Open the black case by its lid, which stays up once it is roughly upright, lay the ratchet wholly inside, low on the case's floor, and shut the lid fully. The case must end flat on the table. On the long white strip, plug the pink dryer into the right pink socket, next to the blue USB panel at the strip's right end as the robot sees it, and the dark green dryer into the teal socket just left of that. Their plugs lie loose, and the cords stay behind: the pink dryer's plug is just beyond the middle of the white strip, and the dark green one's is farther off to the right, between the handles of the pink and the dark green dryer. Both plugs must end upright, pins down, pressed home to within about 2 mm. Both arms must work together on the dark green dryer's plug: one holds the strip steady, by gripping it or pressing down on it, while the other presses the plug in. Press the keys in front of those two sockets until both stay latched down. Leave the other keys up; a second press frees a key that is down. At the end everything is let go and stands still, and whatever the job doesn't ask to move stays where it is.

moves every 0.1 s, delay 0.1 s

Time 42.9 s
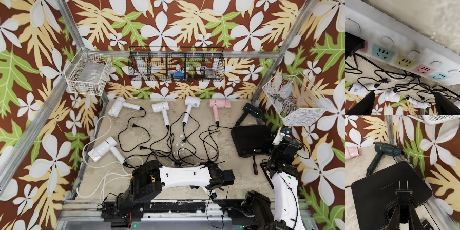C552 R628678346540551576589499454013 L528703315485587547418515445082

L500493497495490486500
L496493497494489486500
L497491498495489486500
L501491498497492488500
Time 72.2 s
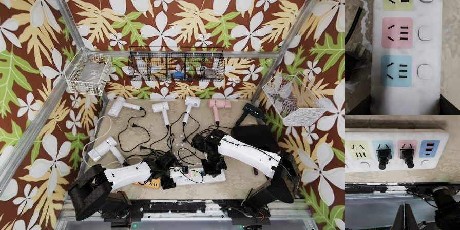C552 R549695307514596474599489511002 L502719313541591505512500401078

R472516527522502513500 L498501499
R472514527521502513500 L498501499
R471510526518501513500 L498501499
R472506527516501513500 L498501499
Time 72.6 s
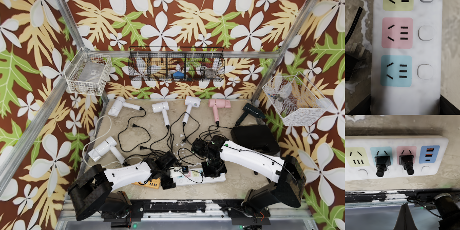C552 R550699307514597482599488510000 L502719313541591505512500401078

R472504526515501513500 L499501498
R472504525514501513500 L499501499
R473504524513501513500 L498501499
R474504522512500512500 L498501499
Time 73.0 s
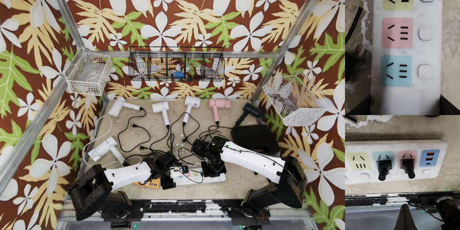C552 R549699309512598487599489508000 L502719313541591505512500401078

R476503520510500511500 L498501499
R478503517509500510500 L498501499
R481502515507500509500 L498501499
R485501512505500507500 L499501498
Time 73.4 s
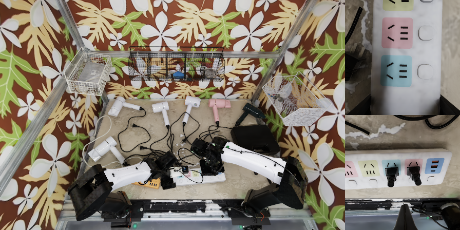C552 R546700312508599492599493508000 L502719313541591505512500401078

R488501509504500505500 L499501498
R492500506502500504500 L498501499
R495500504 L498501499
R498500501 L498501499
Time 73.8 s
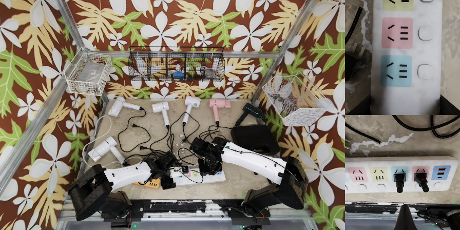C552 R543700314503600496600497508000 L502719313541591505512500401078

L498501499
L498501499
L498501499
R499502494507499501500 L499501499
R498504489516499502500 L498501499
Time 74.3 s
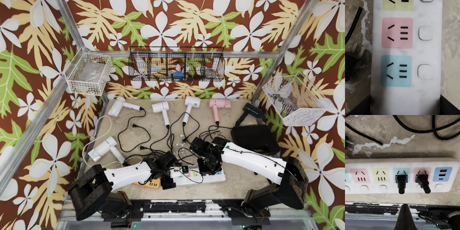C552 R542701314502600497600498508000 L502719313541591505512500401078

R498509488521499502500 L499501499
R497510494524501503500 L498501499
R497516505520504503500 L498501499
R497518511516505502500 L498501499
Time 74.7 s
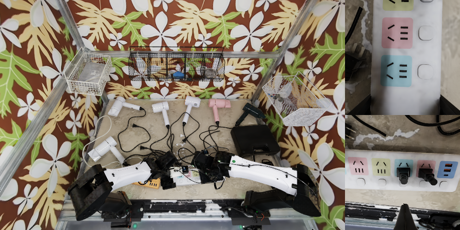C552 R543704308500599513599498513000 L502719313541591505512500401078

R496516513512505502500 L499501498
R495509512509503502500 L499501498
R495508509507502502500 L498501499
R496509507506501501500 L498501499
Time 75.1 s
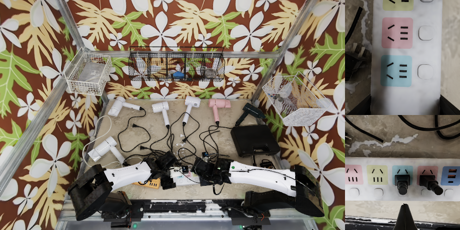C552 R542708309499597522599499510000 L502719313541591505512500401078

R498511505506501500500 L498501499
R498511505505501500500 L498501499
R499511505505501500500 L498501499
R499511506505501500500 L498501499
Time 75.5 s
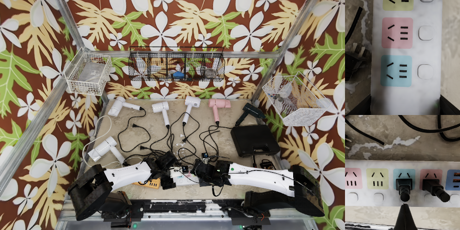C552 R542711310498597526599500510000 L502719313541591505512500401078

R499509505505501499500 L499501498
R499505504504501499500 L499501498
R499504504503501499500 L498501499
R500504503 L498501499
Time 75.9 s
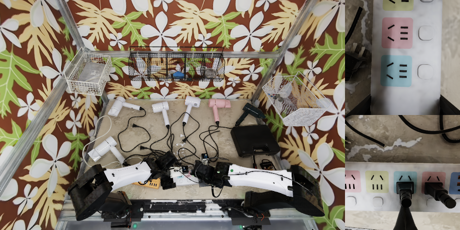C552 R542713310497596528599500510000 L502719313541591505512500401078

R501504503 L498501499
R502504502 L498501499
R502503502 L498501499
R501502501 L498501499
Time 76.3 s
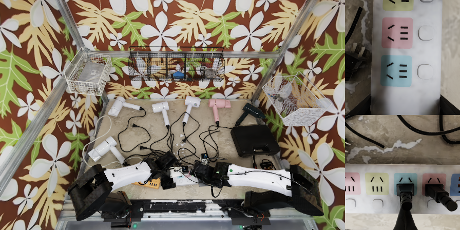C552 R542713311497596529600500510000 L502719313541591505512500401078

L499501498
L499501499
L498501499
L498501499
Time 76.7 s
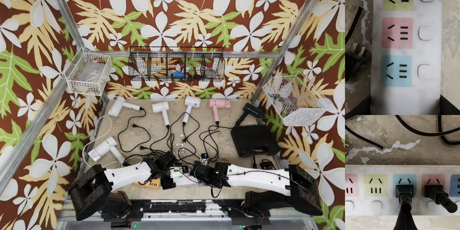C552 R542713311498595530600499509000 L502719313541591505512500401078

R500501500 L498501499
R500502501 L499501499
R500505501 L498501499
R500509501 L498501499
R500511501 L498501499
R499511502 L499501498
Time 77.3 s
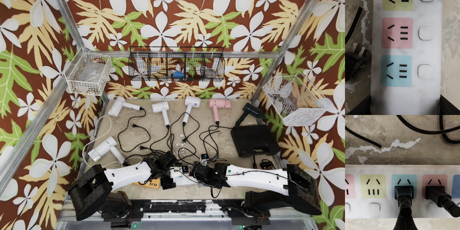C552 R542715311499595530600498509000 L502719313541591505512500401078

R500511501 L499501498
R501512501 L498501499
R501512499 L498501499
R501512499 L498501499
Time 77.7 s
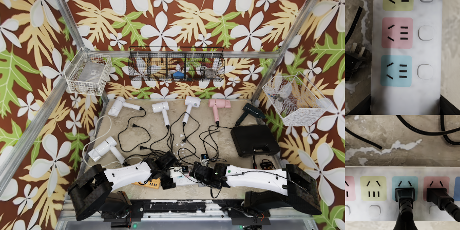C552 R542716312498595531600499509000 L502719313541591505512500401078

R502505498 L499501499
R502498498 L498501499
R502492497 L499501499
R501486498 L499501499
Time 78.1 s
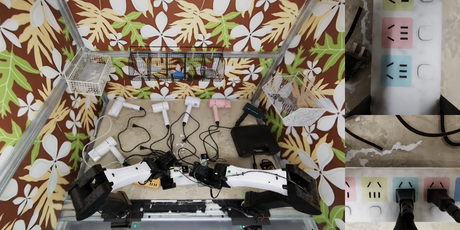C552 R541716312498595532600499509000 L502719313541591505512500401078

R510486499 L499501499
R515488500 L498501499
R518490500 L498501499
R519495499 L498501499
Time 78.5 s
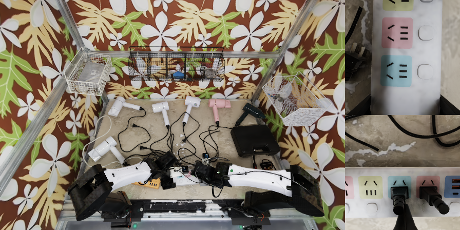C552 R543713312499595531600498508000 L502719313541591505512500401078

R517498497 L498501499
R512500497498498501500 L499501499
R509500497498498501500 L499501499
R508501498498498501500 L499501499
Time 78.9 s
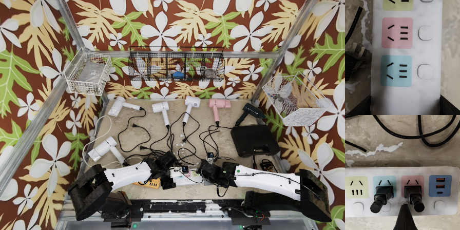C552 R549713312500595532600498508000 L502719313541591505512500401078

R507501499498498502500 L498501499
R507501499498498502500 L499501499
R503499499499498503500 L499501499
R499498499499497503500 L499501499
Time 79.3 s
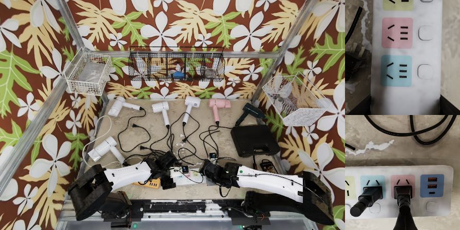C552 R553714312501595531600497507000 L502719313541591505512500401078

R497497499499498503500
R497497499499498503500 L498501499
R497497499499498503500 L498501499
R497497499499498503500 L499501499
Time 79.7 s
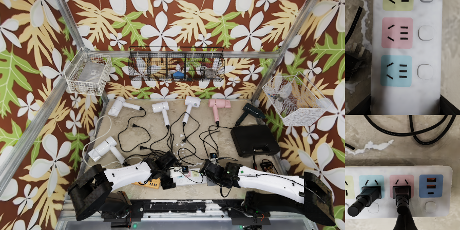C552 R553714312500595531600497508000 L502719313541591505512500401078

R498498499 L499501499
L499501499
L498501499
L498501499
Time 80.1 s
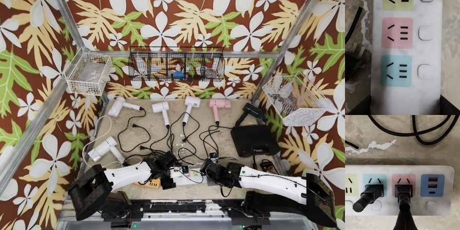C552 R552713312498595531600499510000 L502719313541591505512500401078

L498501499
L499501499
R500500501500501499500 L499501498
R499500503 L499501499
R499504503 L498501499
R499508503 L498501499
R499511502 L499501499
